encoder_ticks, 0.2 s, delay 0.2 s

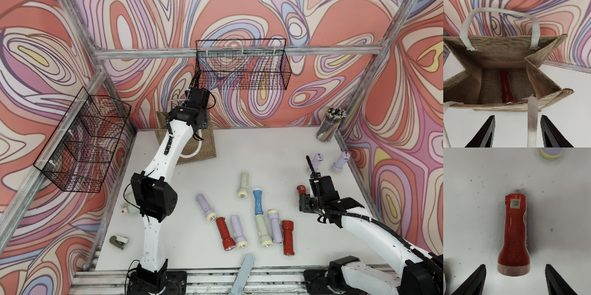R joints 14 66 33 -29 10 17, 265 -270 75, 49 -5 -87, -10 -99 0, 66. L joints -19 124 134 -60 -23 -23, 536 190 270, 68 18 -71, 23 -97 -2, 52. Camera -94 65 882, 63 1 -78, -1 -100 -2
2206,2797,2426,1719,2159,2241,66,1832,3453,3569,1362,1786,1781,52

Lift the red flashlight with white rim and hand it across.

2231,2867,2325,1885,2180,2279,67,1832,3453,3569,1362,1786,1781,52
